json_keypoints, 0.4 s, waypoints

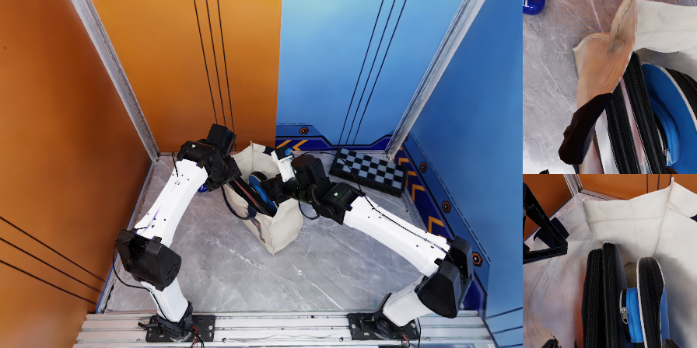R 340 26 292, 64 59 -49, 58 -79 -20, 62. L 383 174 258, 45 -7 -89, 37 -89 26, 60. Camera -136 55 879, 65 0 -76, -1 -100 -1
{"right": {"points": [263.4, -44.6, 350.9, 316.6, 58.9, 300.3, 364.2, -6.3, 284.0]}, "left": {"points": [328.5, 182.5, 364.3, 398.1, 138.0, 268.4, 368.0, 209.5, 247.1]}}

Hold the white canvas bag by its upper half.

{"right": {"points": [263.4, -44.6, 350.9, 316.8, 58.6, 300.3, 364.0, -6.0, 284.1]}, "left": {"points": [337.5, 179.3, 353.6, 394.5, 144.0, 246.3, 364.9, 218.1, 236.3]}}
